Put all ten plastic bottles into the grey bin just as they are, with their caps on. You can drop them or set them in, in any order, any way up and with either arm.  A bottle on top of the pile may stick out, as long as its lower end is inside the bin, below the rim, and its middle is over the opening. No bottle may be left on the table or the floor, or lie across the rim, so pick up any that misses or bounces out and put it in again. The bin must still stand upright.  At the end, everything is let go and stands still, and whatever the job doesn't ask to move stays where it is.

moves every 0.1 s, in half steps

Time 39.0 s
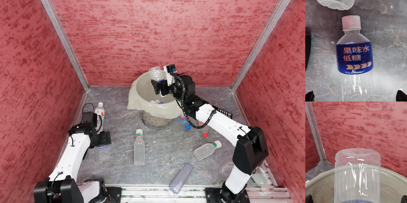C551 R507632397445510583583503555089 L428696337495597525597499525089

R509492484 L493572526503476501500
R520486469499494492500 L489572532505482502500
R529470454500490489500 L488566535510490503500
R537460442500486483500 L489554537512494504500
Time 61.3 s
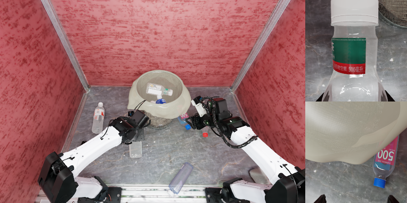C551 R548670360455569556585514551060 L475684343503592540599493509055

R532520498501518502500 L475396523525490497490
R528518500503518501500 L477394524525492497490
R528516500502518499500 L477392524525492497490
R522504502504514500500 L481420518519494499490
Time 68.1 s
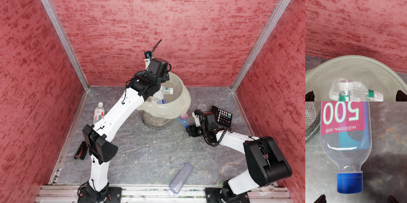C551 R557709366471578556595518524060 L499625400502543590597479508089

R478516530 L418504477481506501500
R474516532506502504500 L411518477475508503500
R476520527 L405522477474506504500
R480518521 L408520474475508503500
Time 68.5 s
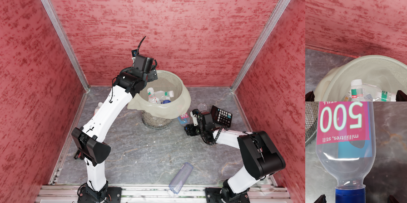C551 R555712370470577557595518525060 L485626400501550586598481510089

R484514519 L412524468475510501500
R486510519 L434520468478510500500
R484508515 L436522469478510500500
R485510512 L436528467477510501500
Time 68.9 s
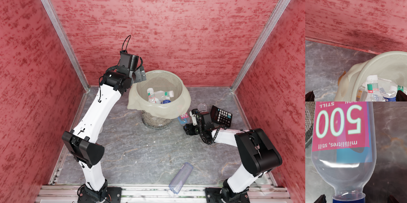C551 R554713371470576558595519525060 L472629398501558582598483511089

R485510510 L425538467475508501500
R488510509 L434530470479506502500
R488508507498500501460 L440534468479508502500
R489508504498500501460 L444540466478510500500
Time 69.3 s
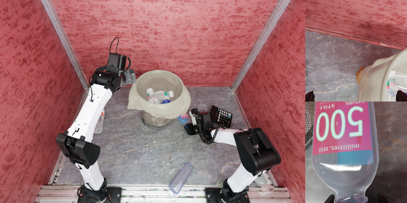C551 R554713372470575558595519525036 L461635397500565576598486513089

R489508504498500501460 L435548466475510501500
R490510502496500501470 L450534470480508499500
R490508502496500501470 L455538473480508499500
R495508498496502501470 L456548470480508499500
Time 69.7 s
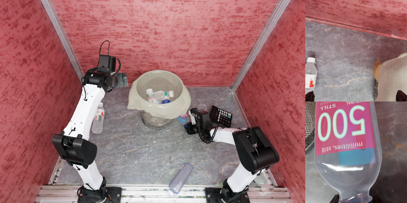C551 R553713373470575559595519525032 L451641396499572569598488513089

R499508496 L451558470477508501500
R508494493 L445562470477506501500
R516482492 L446558472478508500500
R520476492 L459556473478508500500
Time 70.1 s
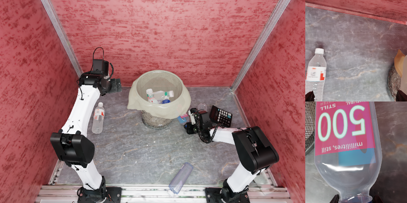C551 R553713373470576558595519524032 L441651395498579561599492514089

R533452496500502500490 L459560473478508498500
R545428504503504501490 L460566475478508498500
R542426509505504502490 L467566476478506498500
R537416522510506504490 L470566478478506498500
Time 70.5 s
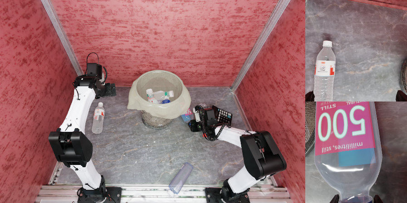C551 R558706374472576559596520519032 L434658393497584555599495513089

R533418528512510504490 L474564482480506497500
R533418530513512506490 L473570481479506495500
R537408535516514507490 L471570481479506495500
R541402538518518508490 L474566482481506497500
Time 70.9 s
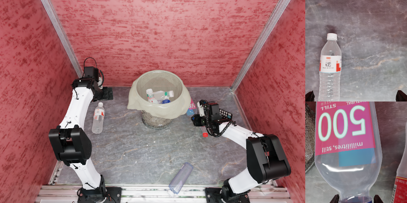C551 R563697379474573564597521515032 L428666391497588548599497512089

R542398541520518507490 L477562485483506496500
R531418529517514506490 L486548486487504494500
R532416526519512505490 L487546488487504494500
R531410524521512505490 L484546487487504494500
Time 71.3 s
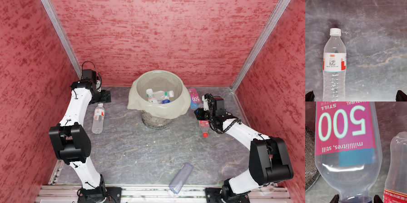C551 R566688384476568570597524510031 L425671391497590544599498511089

R538392532526514505490 L481552486485504495500
R533398530525512503490 L485548484485502495500
R523392525529506502490 L487548484485502495500
R514390520532502498490 L487546484487502494500
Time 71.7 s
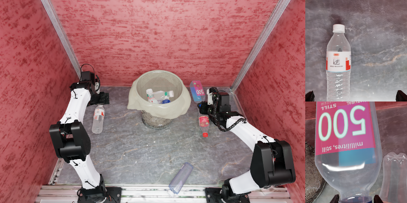C551 R569677388478561576597524508031 L422676390496591541599499510089

R510380520535500497490 L484550482487502494500
R511390517532500498490 L487544484487502494500
R497386514535496495490 L490542485487502494500
R483384511538492493490 L492540484489502494500
